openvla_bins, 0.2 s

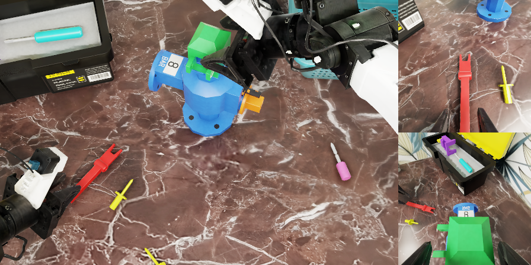R 30 -132 713, -75 -5 66, 39 -84 38, 75. L -228 90 837, 51 -34 79, 78 57 -26, 33. Camera 857, -1 -41 -91

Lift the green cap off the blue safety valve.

128 128 128 128 128 128 208 128 128 128 128 128 128 93
